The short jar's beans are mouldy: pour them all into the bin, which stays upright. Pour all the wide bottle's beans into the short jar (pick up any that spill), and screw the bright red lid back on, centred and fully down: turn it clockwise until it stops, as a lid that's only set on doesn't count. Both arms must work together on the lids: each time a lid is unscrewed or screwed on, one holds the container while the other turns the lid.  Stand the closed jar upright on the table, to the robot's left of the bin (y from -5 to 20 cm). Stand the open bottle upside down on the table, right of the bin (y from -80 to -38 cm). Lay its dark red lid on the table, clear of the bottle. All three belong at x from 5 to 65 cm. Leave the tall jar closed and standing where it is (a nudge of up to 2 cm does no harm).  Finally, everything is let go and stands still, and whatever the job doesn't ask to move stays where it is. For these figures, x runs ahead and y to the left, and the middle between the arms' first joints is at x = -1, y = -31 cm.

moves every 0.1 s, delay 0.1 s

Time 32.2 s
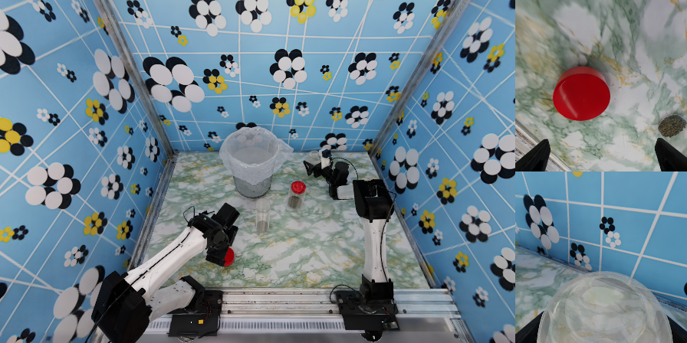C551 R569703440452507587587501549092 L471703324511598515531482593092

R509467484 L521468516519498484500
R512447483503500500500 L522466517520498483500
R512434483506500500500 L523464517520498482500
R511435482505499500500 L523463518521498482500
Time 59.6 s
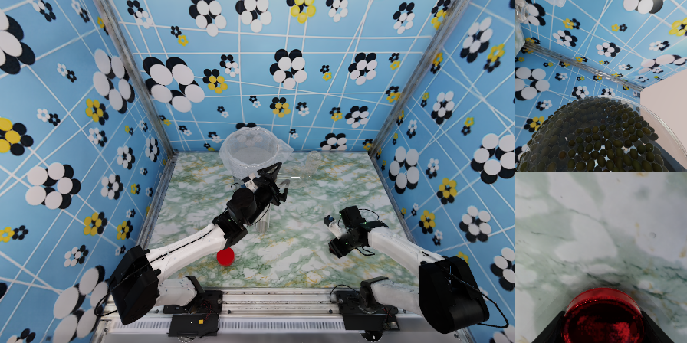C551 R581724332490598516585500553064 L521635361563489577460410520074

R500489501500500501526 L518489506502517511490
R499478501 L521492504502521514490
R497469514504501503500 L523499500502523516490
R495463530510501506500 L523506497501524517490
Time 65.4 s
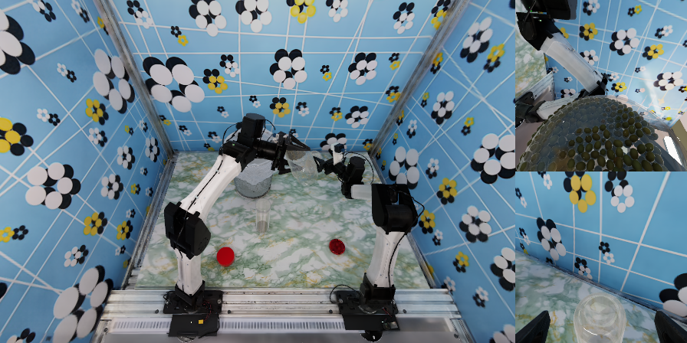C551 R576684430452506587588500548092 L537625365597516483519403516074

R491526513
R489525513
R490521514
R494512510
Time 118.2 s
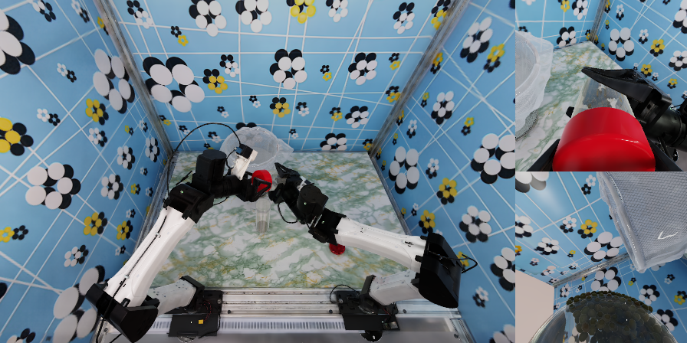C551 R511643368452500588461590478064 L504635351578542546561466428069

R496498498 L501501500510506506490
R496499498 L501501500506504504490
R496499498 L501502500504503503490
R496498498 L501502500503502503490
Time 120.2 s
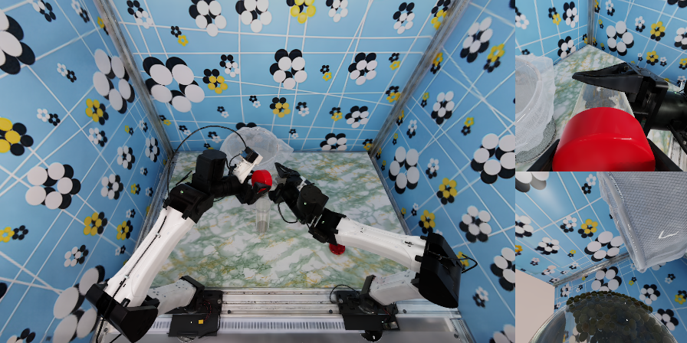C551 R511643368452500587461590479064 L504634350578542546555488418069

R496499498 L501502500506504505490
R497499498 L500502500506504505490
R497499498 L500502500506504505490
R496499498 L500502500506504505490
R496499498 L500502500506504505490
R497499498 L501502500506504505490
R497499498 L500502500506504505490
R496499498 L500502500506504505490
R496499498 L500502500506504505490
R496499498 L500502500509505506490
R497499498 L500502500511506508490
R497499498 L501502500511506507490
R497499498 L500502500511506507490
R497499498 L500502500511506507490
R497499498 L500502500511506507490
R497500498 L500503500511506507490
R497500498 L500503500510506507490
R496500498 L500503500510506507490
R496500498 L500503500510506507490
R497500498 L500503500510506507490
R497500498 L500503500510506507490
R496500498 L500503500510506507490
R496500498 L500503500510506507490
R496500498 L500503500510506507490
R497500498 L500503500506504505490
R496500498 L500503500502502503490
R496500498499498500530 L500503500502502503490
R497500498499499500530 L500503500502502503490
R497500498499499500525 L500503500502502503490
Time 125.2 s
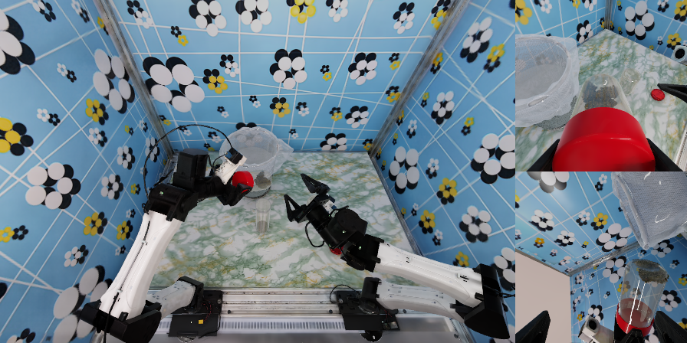C551 R528636349452494587455587481092 L488635350566553553564497423069

R566524537495529493500 L460519496492492515490
R567522535495528493500 L462524497491493515490
R568522533495528494500 L463527500490493515490
R567523531495528494500 L465531502488494515490
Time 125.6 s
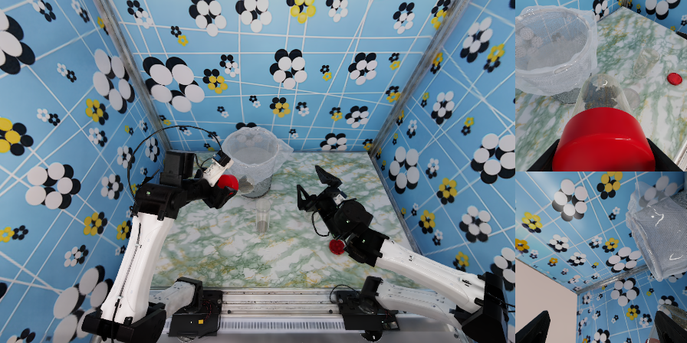C551 R540636358467494594452587489092 L476639349554564555571501429069

R567524528495528494500 L467533505487495515490
R568523527494528494500 L468534506487495514490
R569522526494528495500 L469534505487496514490
R569521524494528495500 L469535505486496513490
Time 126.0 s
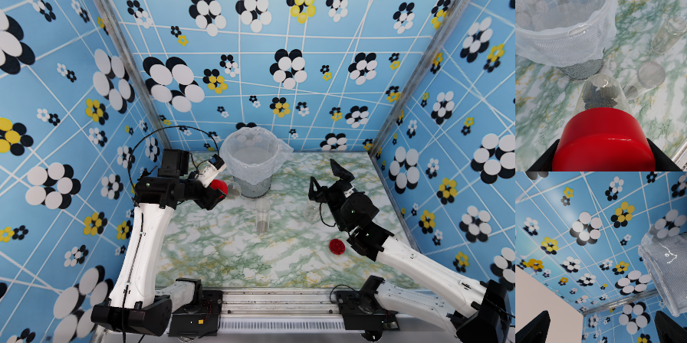C551 R554637366483495598451587496092 L466648351542576550574503433069

R569521522494528495500 L468538505485497513490
R568521521494527496500 L468538505485497513490
R565519518494526496500 L468540503484498513490
R563517515495525497500 L467542502483498513490
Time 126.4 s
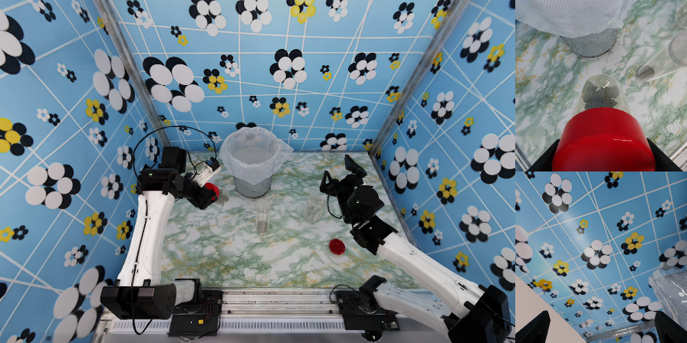C551 R567639372500496600453588503092 L457657353531585542576505435069

R559514512495523497500 L468542500482498512490
R548511507496520498500 L466544499481498512490
R537509503497516498500 L465543497481498512490
R530508500497514498500 L465542496481498512490
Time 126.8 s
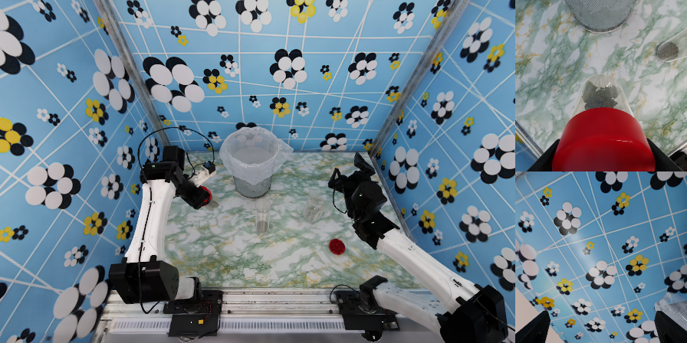C551 R577641376511498599454589506092 L448667356520593532577506436069

R529507499497513498500 L463542494481498512490
R529508499497513498500 L462541492480498512490
R529508500497513498500 L462540491480498511490
R525507499497512498500 L466538490482498510490
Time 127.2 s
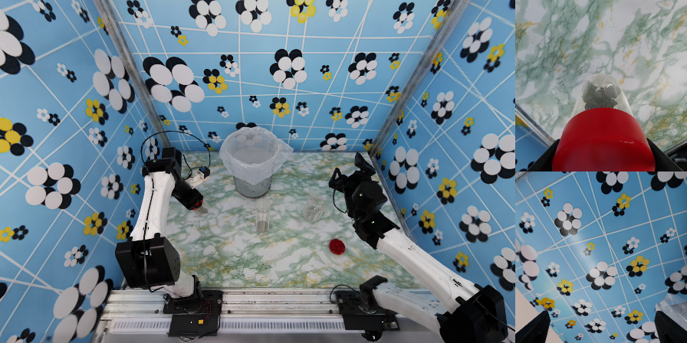C551 R578641376512498599454589507092 L437677358509598519577505437069

R520507498497510498500 L471535489483499508490
R513507498497507498500 L476531488486499507490
R508506498498504499500 L483524489488499505490
R504504499 L489524489490499503490
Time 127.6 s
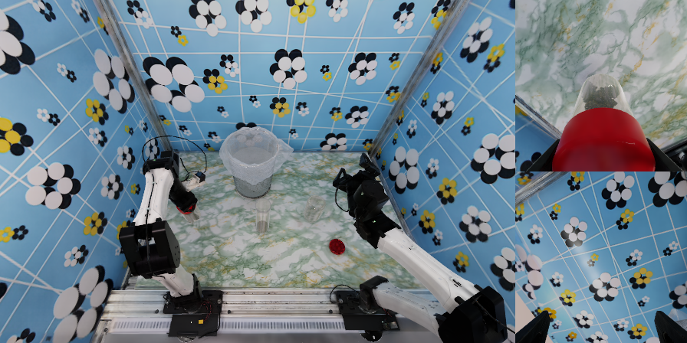C551 R583641376520499598456589510092 L429685358501600509577505437069

R501503499 L492523490492499502490
R500503499 L494524489492499501490
R499502499 L494522489492499501490
R499502499 L495520490492499501490
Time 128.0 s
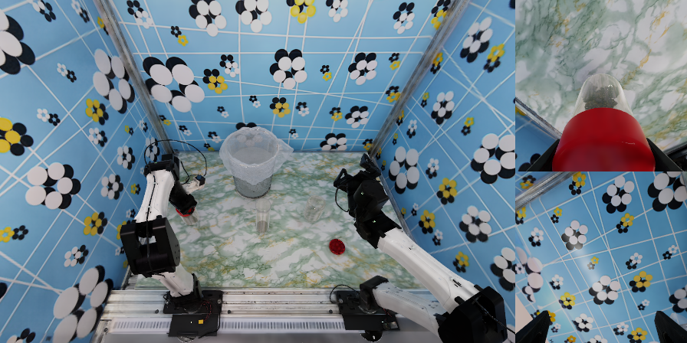C551 R584642376522500598456589510092 L428689358500600508577505436069

R499502500 L496520490493498501490
L496521490492498501490
L497521489492498500490
L497517490493498500490
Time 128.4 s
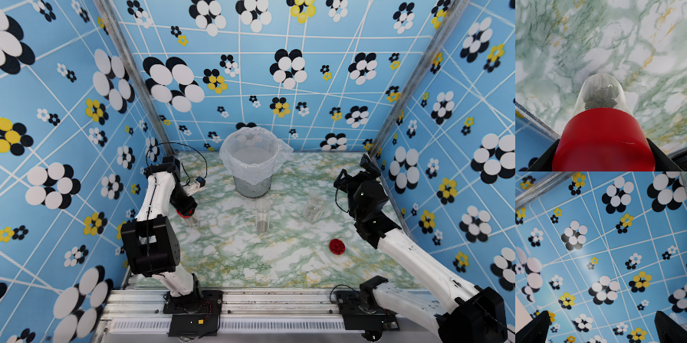C551 R584642376522500598456589509092 L428692358499600508577506436069

L497515489493498500490
L497512489492498500490
L498511488492498500490
L498511488492498500490
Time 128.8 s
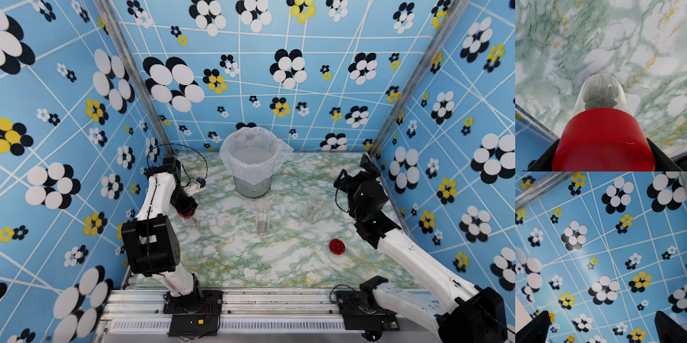C551 R584642376522500598456589509092 L427693358499600508577506436069

L498511488492498500490
L498510488493498500490
L498507490494498500490
L499503493496499500490
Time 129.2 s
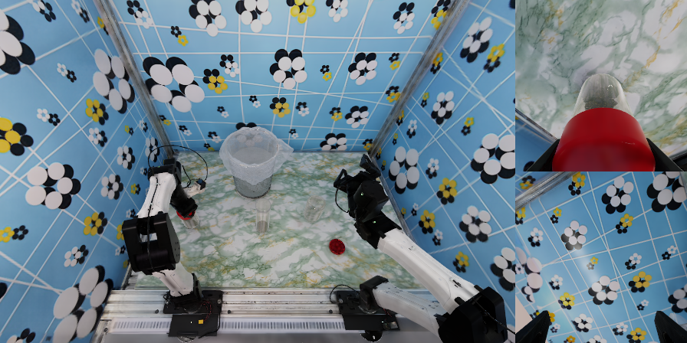C551 R584642376522500598456589509092 L427696357499600504577504436069

L500500496
hold
hold
hold
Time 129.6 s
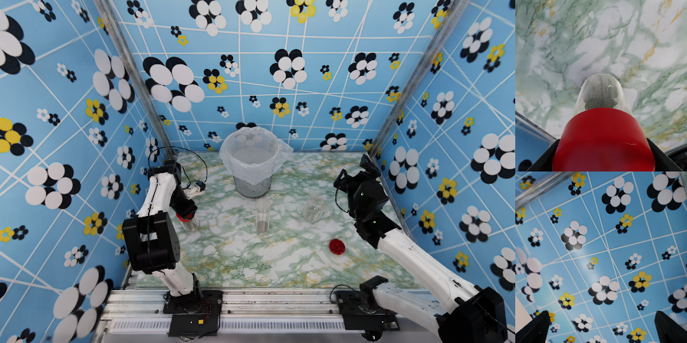C551 R584642376522500598456589509092 L427696355499600501577502436069

hold
hold
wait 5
L500499502501500500525
L500499502501500500525
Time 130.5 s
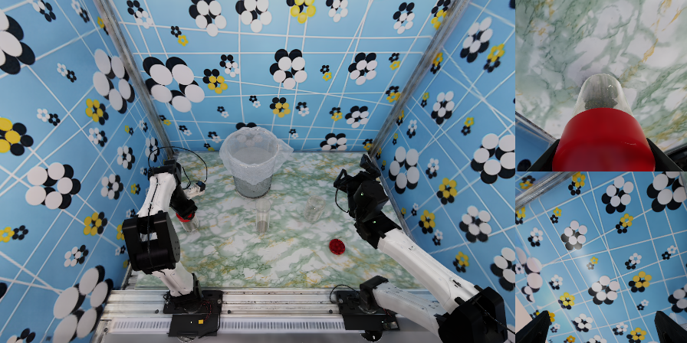C551 R584642376522500598456589509092 L427696355499600501577502437070

L500499502501500500521
hold
hold
hold
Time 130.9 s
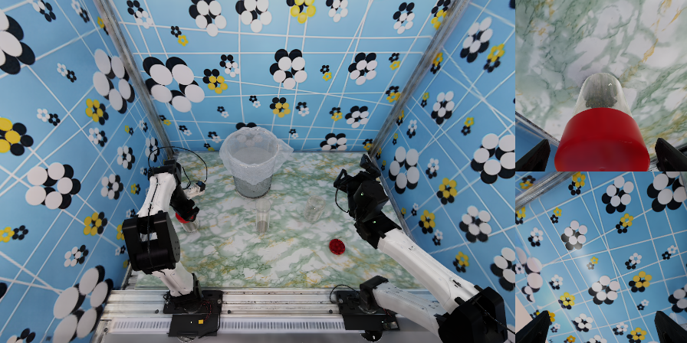C551 R584642376522500598456589510092 L427696355499600501577502437092

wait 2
L500488501
L500477501502500500500
L500466499503500501500
L501462495502500500500
L502462491501500500500
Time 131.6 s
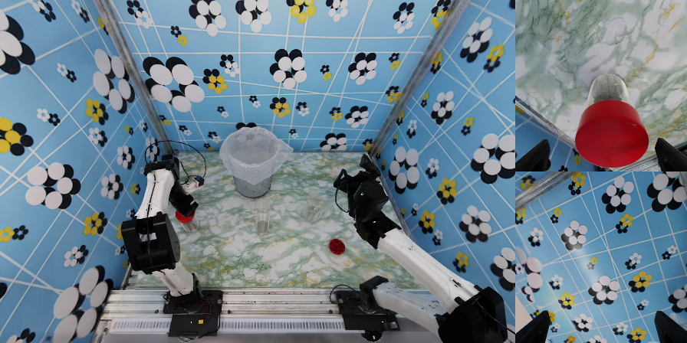C551 R584642376522500598456589509092 L426689358498600505577505437092

L503463489501500500500
L503475488
L503487488
L503495489
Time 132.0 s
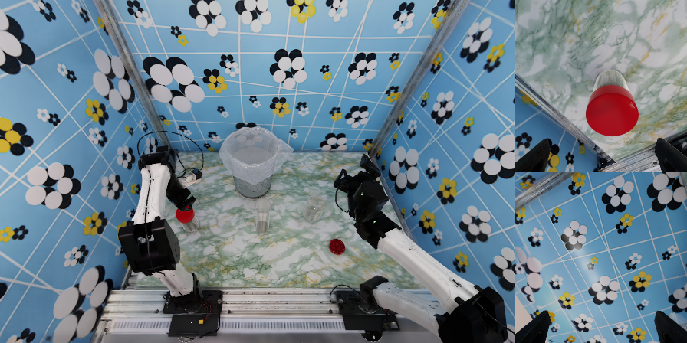C551 R584642376522500598456589509092 L426680358497600508577507437092

L502497492
L502497494
L502497495
L501497496
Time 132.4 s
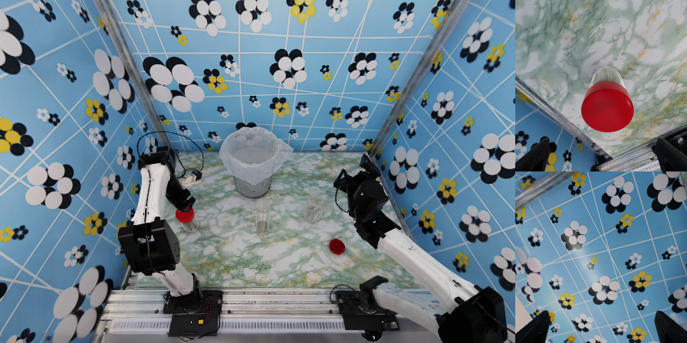C551 R584642376522500598456589509092 L426679357498600506578506437092

L501497497
L501499498
hold
hold
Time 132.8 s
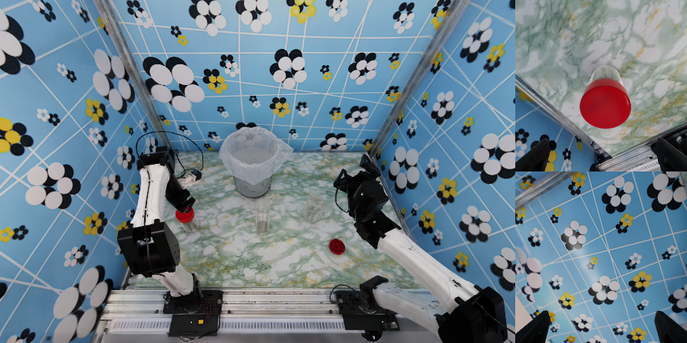C551 R584642376522500598456589509092 L427678356497600507578506437092

hold
hold
hold
hold
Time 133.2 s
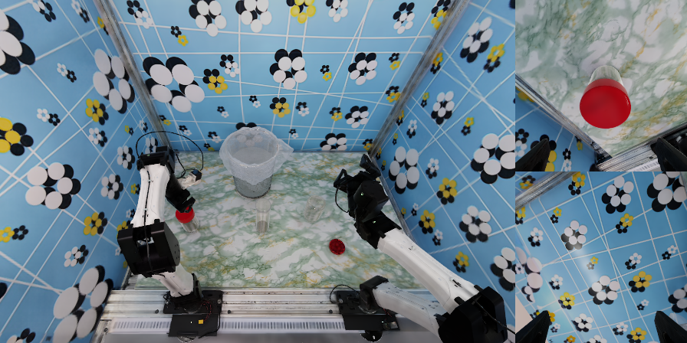C551 R584642376522500598456589509092 L427678356497600507578506437092

hold
hold
hold
hold
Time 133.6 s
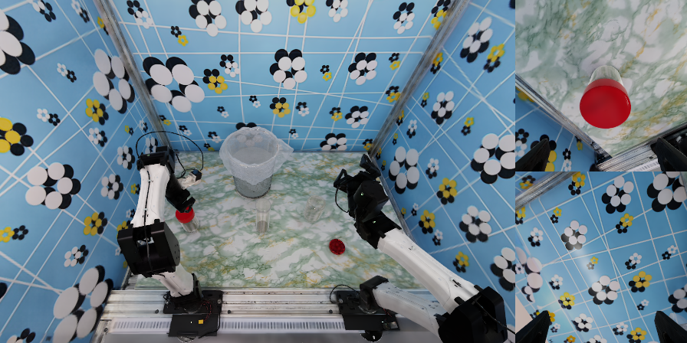C551 R584642376522500598456589509092 L427678356497600507578506437092

hold
hold
hold
hold
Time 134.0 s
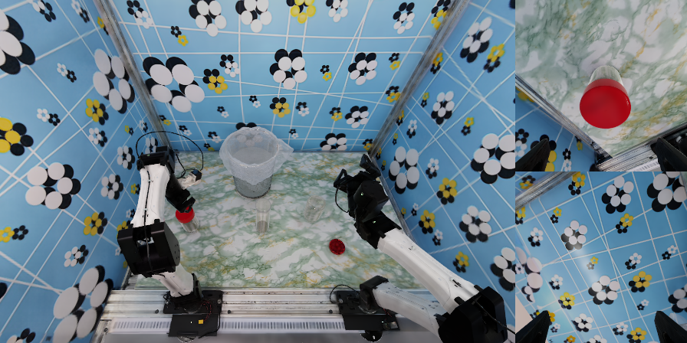C551 R584642376522500598456589509092 L427678356497600507578506437092

done
